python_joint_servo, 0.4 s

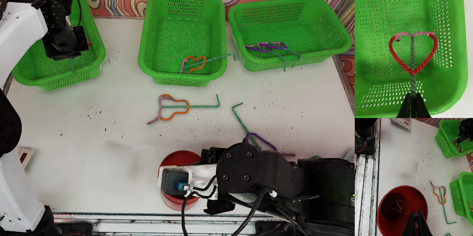R joints 76 59 58 -43 12 -23, 108 -20 233, 38 64 -67, 90 -11 41, 4. L joints -6 117 103 -56 -8 -20, 477 287 126, 36 12 -93, 30 -96 -1, 7. Camera -16 15 690, 45 -3 -89, -1 -100 3
right.servo_j([1.331, 1.026, 1.011, -0.747, 0.217, -0.393])
right.gripper.move(0.004)
left.servo_j([-0.097, 2.042, 1.802, -0.972, -0.148, -0.349])
left.gripper.move(0.007)

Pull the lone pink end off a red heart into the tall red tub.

right.servo_j([1.332, 1.027, 1.011, -0.742, 0.217, -0.394])
right.gripper.move(0.001)
left.servo_j([-0.088, 2.048, 1.725, -0.927, -0.186, -0.355])
left.gripper.move(0.004)
